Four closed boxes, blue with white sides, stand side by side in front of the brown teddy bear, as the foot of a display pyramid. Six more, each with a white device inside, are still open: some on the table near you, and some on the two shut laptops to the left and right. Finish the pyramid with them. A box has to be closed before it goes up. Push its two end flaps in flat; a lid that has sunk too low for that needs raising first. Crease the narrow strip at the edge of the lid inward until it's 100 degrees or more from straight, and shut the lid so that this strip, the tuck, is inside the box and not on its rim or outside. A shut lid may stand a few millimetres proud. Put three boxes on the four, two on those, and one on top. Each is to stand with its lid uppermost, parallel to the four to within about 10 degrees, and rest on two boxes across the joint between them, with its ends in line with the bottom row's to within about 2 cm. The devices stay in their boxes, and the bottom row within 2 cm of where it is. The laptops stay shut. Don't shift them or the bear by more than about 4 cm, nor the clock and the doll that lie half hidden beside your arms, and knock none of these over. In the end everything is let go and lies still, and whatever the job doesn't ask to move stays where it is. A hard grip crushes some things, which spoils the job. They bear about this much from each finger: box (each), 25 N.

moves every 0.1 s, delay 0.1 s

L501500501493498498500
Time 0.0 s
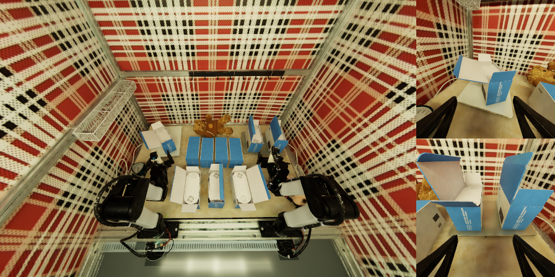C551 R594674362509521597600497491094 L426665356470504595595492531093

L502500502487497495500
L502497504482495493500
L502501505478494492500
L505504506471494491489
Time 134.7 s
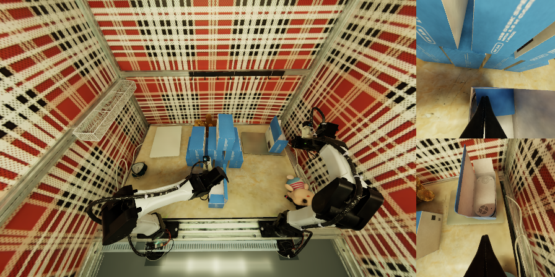C551 R624650366496573568598514490000 L507673329522571568596471500000

L493524487494502505500
L487507483492502508500
L483490481491501510500
L489472477493500505513
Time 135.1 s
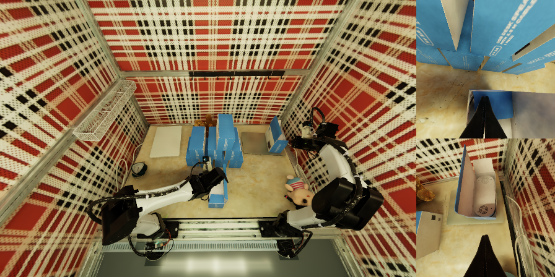C551 R624650366496573568598514490000 L506673328519572567596473501000

L498456476496499498513
L510446472500500489530
L513444469502499486521
L513448465503500487532
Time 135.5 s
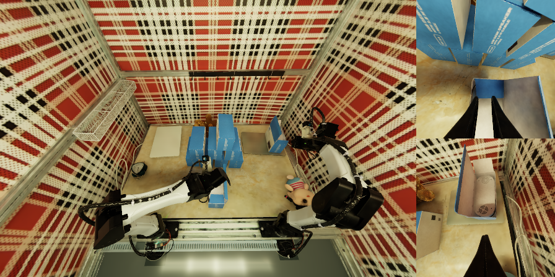C551 R624650366496573568598514490000 L508661320523572565595470500033

L513450465503500488521
L507464477502499491512
L500476489501497494500
L496487497500497496500
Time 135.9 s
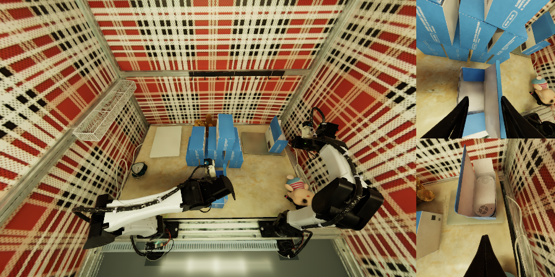C551 R624650366496573568598514490000 L512651311530569566592462497054

L497490499500498497500
L499488499501499496500
L500488499501499496500
L501488499501499496500
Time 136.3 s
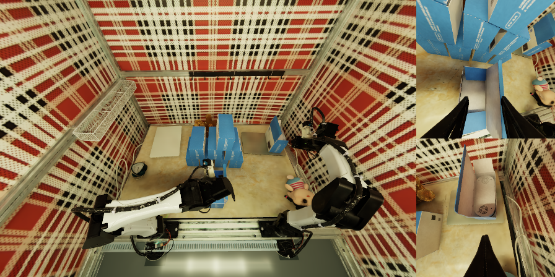C551 R624650366496573568598514490000 L511650311529569566592462499054

L501490500501499497500
L501495500
hold
hold
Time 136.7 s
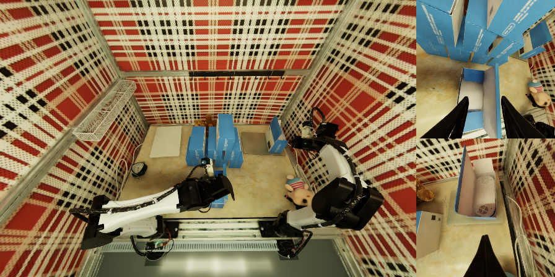C551 R624650366496573568598514490000 L511648312530567567591459500054

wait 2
L514500505500502500500
L528499511500503499500
L528500511500503499500
L534503514500504499500
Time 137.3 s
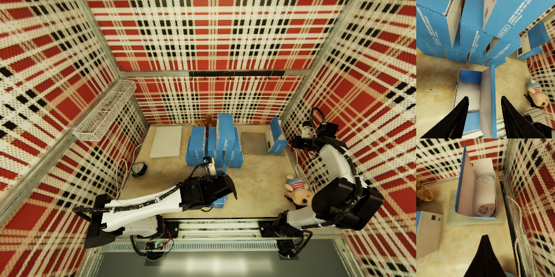C551 R624650366496573568598514490000 L516646313531567568591459499054

L536503517500503498500
L538508520500502496500
L537517519500502495500
L524528514500502496500
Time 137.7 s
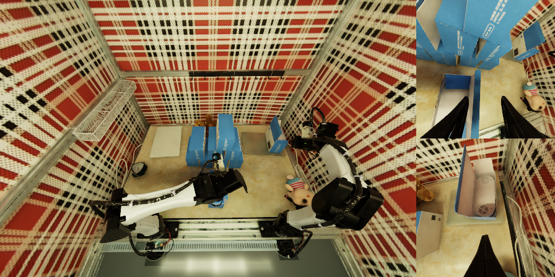C551 R624650366496573568598514490000 L525648318532566568590457498054

L516533511500502496500
L507537506499502498500
L502538504
L501540503498502500496
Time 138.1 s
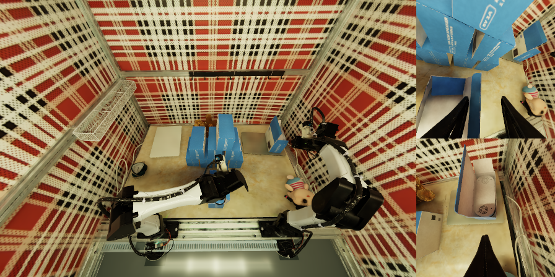C551 R624650366496573568598514490000 L527655320534564569589455498054

L501541502
L498535500497502503500
L495529498497502506500
L487513498496502509500
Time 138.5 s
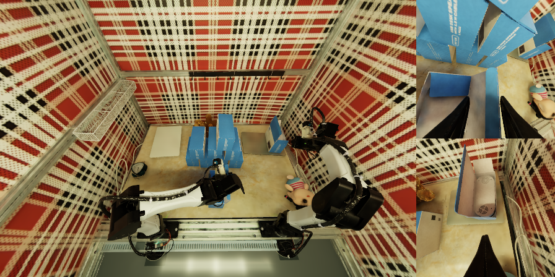C551 R624650366496573568598514490000 L525663320533565568590456499051

L479504496496502512500
L476503496496502516500
L476502496497501517500
L478504497497501519495
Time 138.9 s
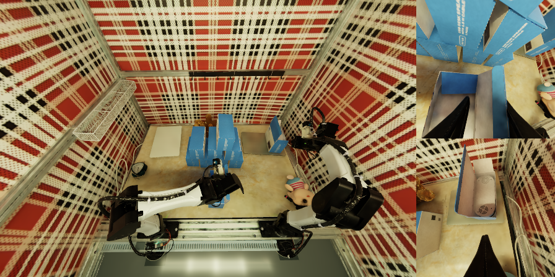C551 R624650366496573568598514490000 L521663319527570566594465499051

L477507497498501520495
L480507497498501521500
L482509497499501523500
L484509497499501524500
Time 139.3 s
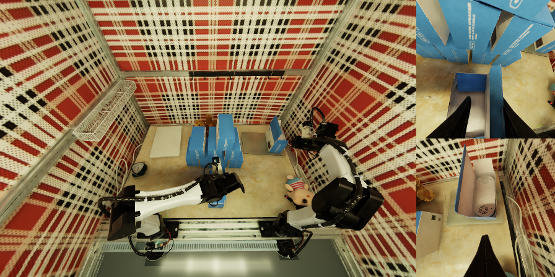C551 R624650366496573568598514490000 L516661319516574566598479500046

L486508496499501525500
L484508496499501519495
L483508496500501514495
L481508495501501510500
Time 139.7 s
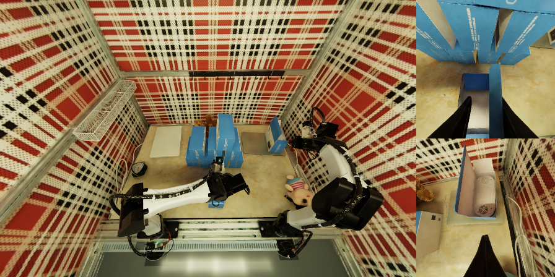C551 R624650366496573568598514490000 L515661318506575566600493499042

L483507494502501507500
L482506494502501506500
L484504495501501504500
L488504497501500504500
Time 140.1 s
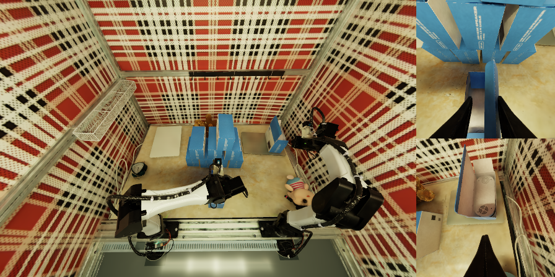C551 R624650366496573568598514490000 L512661317504574567600496498042

L491505498500500504500
L492507498500500504500
L493507498500500504500
L493507499500500504500
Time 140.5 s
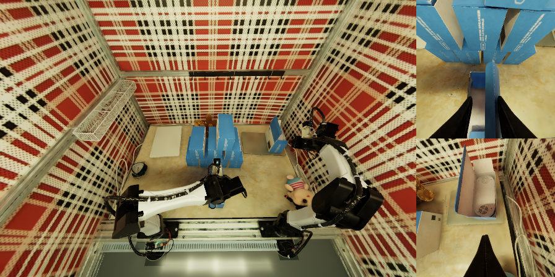C551 R624650366496573568598514490000 L511661317504573568600496499042

L494506499500500503500
L495504499
L497503499
hold
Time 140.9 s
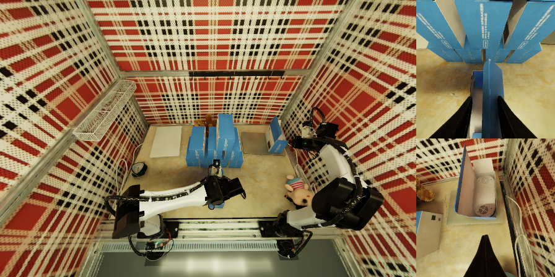C551 R624650366496573568598514490000 L510662316502574568600499499042

hold
hold
hold
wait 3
L497502501503500497495
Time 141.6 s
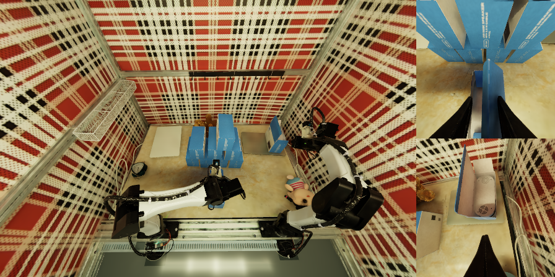C551 R624650366496573568598514490000 L510662316502574568600499499042

L494504502506500494495
L494513501506500494493
L500517501504501494493
L505523501502501496493
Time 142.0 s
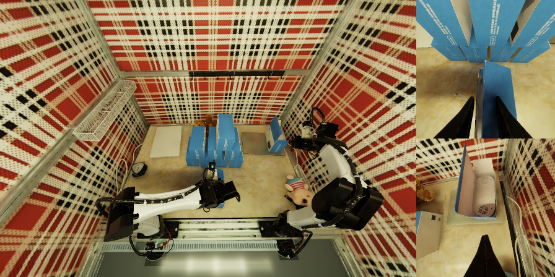C551 R624650366497573568598514490000 L505667315503571570600498499032

L507528501501501498493
L506528500500500499493
L505530499500500501493
L499524498499500504493
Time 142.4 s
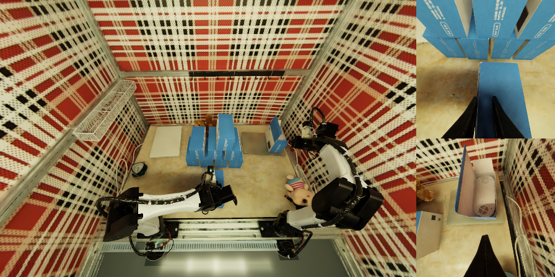C551 R624650366497573568598514490000 L504673315503569572600497498023

L492524495496500507493
L493504493494500506500
L495485491493501505500
L505484492494501499526
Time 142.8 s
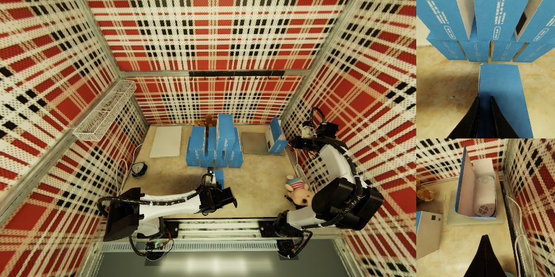C551 R624650366497573568598514490000 L503672315501569573600500499017

L513485496497500493526
L518492497499500489515
L517496498499500490500
L518498498499500490526
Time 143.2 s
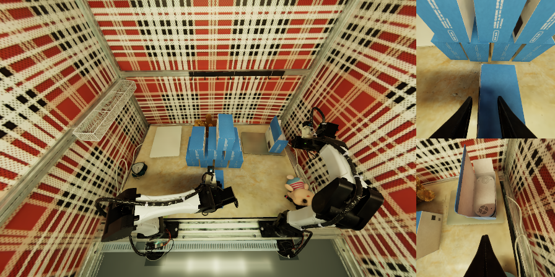C551 R624650366497573568598514490000 L505669314503569573600497499043

L517501498499500491525
L516502498499500491514
L515505497498500492526
L514508497498499493526
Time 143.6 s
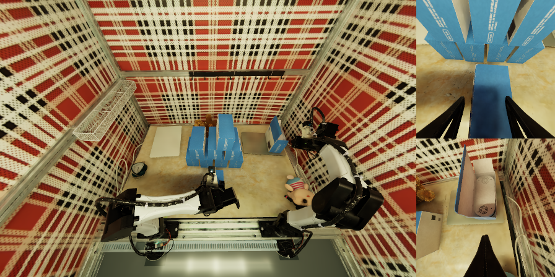C551 R624650366497573568598514490000 L507668313507568573600491499079

L514510496498500494514
L512510497498500496500
L509510498498500497500
L507509499
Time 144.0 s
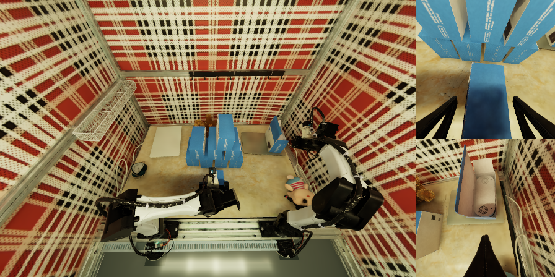C551 R624650366497573568598514490000 L509668313510567574599486499093

L507509499
L506508499
L506508499
L505507499
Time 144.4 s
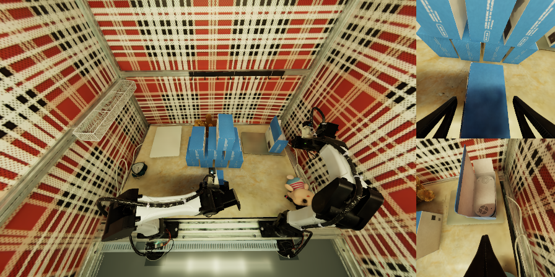C551 R624650366497573568598514490000 L510669313510567574599486500093

L504505499
L503502499
hold
hold
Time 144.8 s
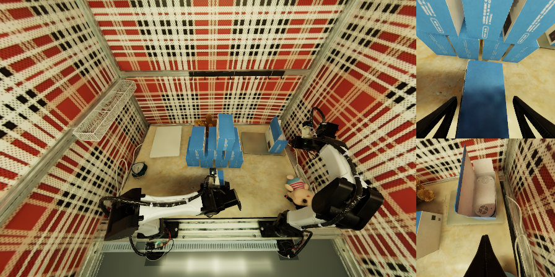C551 R624650366497573568598514490000 L511670313511568572599485499093

hold
hold
L501513499499500505500
L502526498498501509500
L501537496497502513500
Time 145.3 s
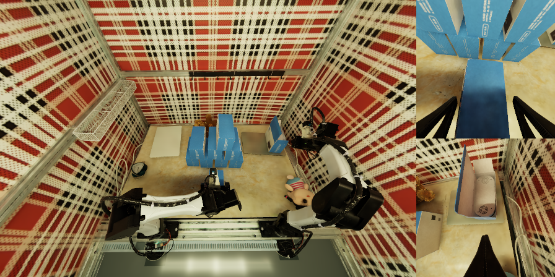C551 R624650366497573568598514490000 L511674312508569572599489499093

L501539494497503514500
L500523495499502509495
L500509497500501504495
L497508497499501503493
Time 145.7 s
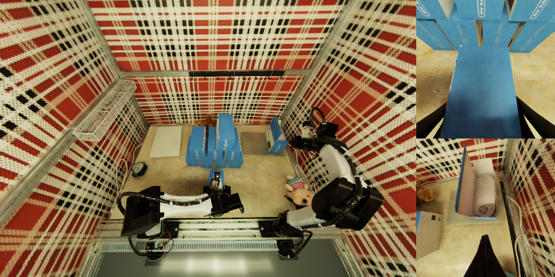C551 R624650366497573568598514490000 L512681312503570571600497499089

L497508497498501503493
L494508496498501505493
L491509495497502507493
L488495494496502508493
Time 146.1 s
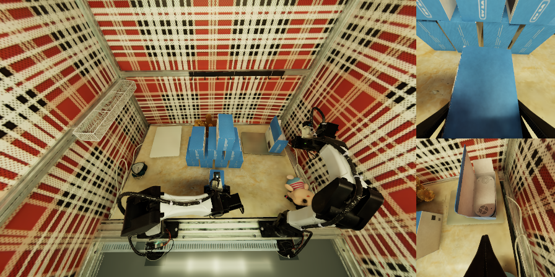C551 R624650366497573568598514490000 L512680312503570572600496500083

L486481494496501508493
L484468494496501509495
L482457495497501509495
L477441498500501507506
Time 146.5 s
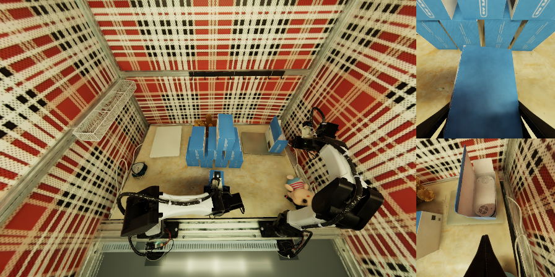C551 R624650366497573568598514490000 L510678310498574567600504499083

L475427501502501504500
L472419502503501503500
L470418503504501503500
L469421502503501504500
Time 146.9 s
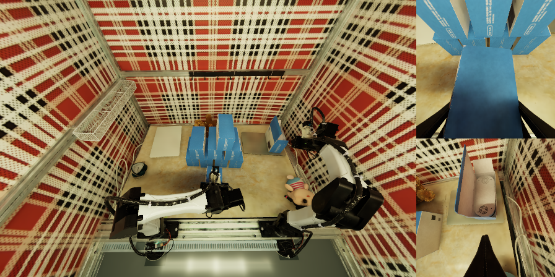C551 R624650366497573568598514490000 L506659309499575566600504498083

L467424502503501505500
L474422506504500500500
L480420509506499495500
L478419509510500492500
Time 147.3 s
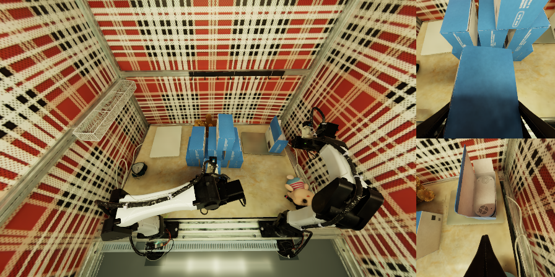C551 R624650366497573568598514490000 L503638309501574567600502497083

L473419507512501491500
L473432514511503496500
L475439523509505500500
L482456535505504504500
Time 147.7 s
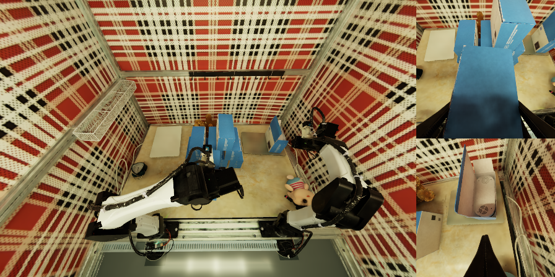C551 R624650366497573568598514490000 L500620311508571570600494494083

L489471541501504507500
L499484543500504507500
L505489544500504505500
L504488531502504501500
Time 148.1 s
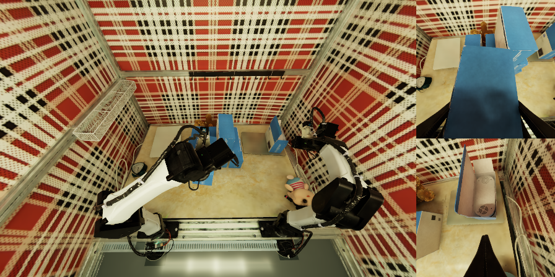C551 R624650366497573568598514490000 L497617325502574567600502494083

L504481534506503496500
L504477538508503494500
L503476546509502493500
L504478551509501494500
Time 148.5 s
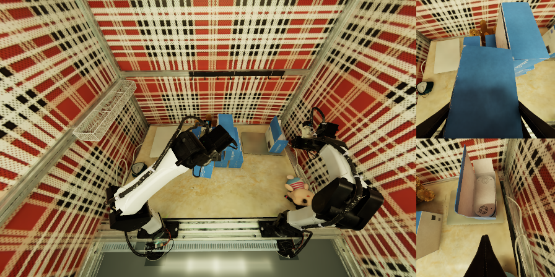C551 R624650366497573568598514490000 L497617335502575566600503493083

L505480549508502495500
L506480548508502494500
L505479548508502494500
L503478548509502494500
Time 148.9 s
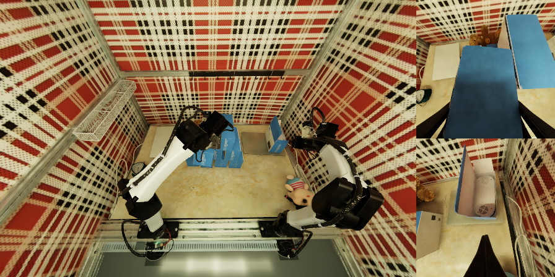C551 R624650366497573568598514490000 L498619349502576565600503493083

L504476549510501494500
L504476548511501493500
L504475537511501493500
L502481531511500494500
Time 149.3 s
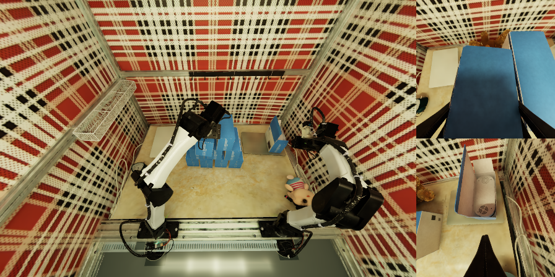C551 R624650366497573568598514490000 L498620362503575566600502494083

L502482527511500494500
L503483527512500493500
L502486526511499494500
L501489522509499494500
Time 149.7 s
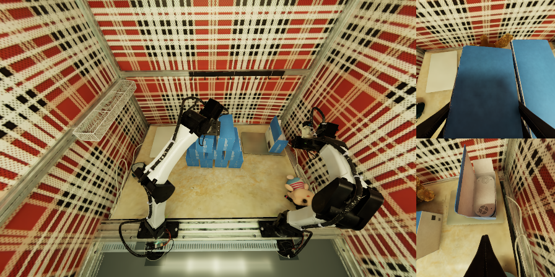C551 R624650366497573568598514490000 L498622367503575566600501494083

L500485518510499494500
L500485516510500494500
L499484514510500495500
L498481511510500495500
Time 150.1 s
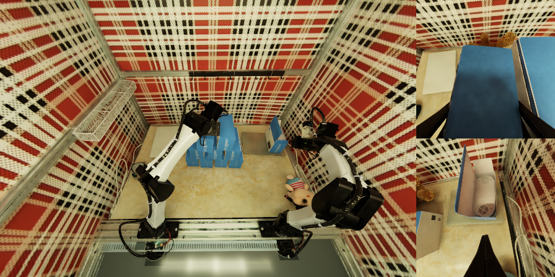C551 R624650366497573568598514490000 L498626370503574567600501494083

L497482509509500495500
L497483508509500495500
L498482507508500496500
L498481507508500496500
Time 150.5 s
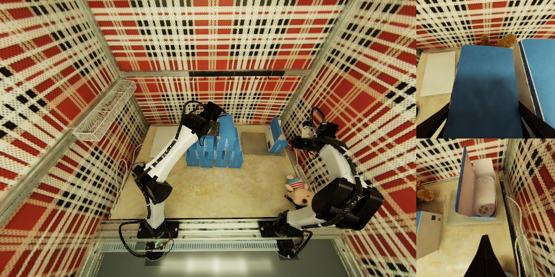C551 R624650366497573568598514490000 L498626370504573568600500495083

L498481506507500496500
L498481506507500496500
L498481506507500496500
L498481506507500496500
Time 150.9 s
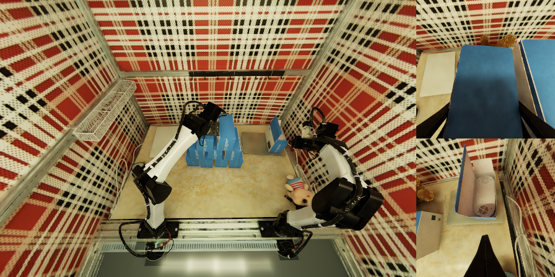C551 R624650366497573568598514490000 L498627371504573568600500494083

L499481504507500497500
L499481502506499497500
L499483501505499497500
L498485500504499498500
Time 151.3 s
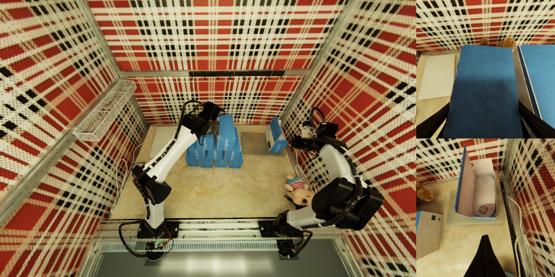C551 R624650366497573568598514490000 L498625372506571570600498494083

L498489500503499499500
L499492500
L499495501
L499497501
